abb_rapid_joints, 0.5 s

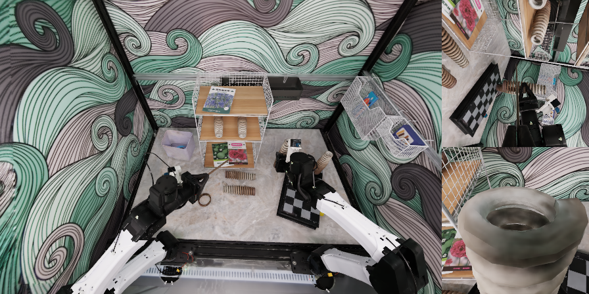R joints 29 73 52 -4 21 14, 378 -161 251, 92 10 -38, 7 -99 -8, 47. L joints -33 35 48 -31 4 -92, 212 155 310, 76 -57 -31, 28 -14 95, 3. Camera -101 60 897, 61 7 -79, 8 -100 -2
T_ROB_R: MoveAbsJ [29.1,72.6,51.9,-4.3,21.3,14.5], vmax, fine, tool0;
T_ROB_R: g_MoveTo 47.0;
T_ROB_L: MoveAbsJ [-32.5,35.3,47.5,-30.9,3.6,-92.2], vmax, fine, tool0;
T_ROB_L: g_MoveTo 2.8;

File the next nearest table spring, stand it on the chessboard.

T_ROB_R: MoveAbsJ [25.3,81.8,51.7,4.6,32.6,16.9], vmax, fine, tool0;
T_ROB_R: g_MoveTo 21.8;
T_ROB_L: MoveAbsJ [-23.2,38.0,52.4,-50.5,1.5,-92.3], vmax, fine, tool0;
T_ROB_L: g_MoveTo 0.0;
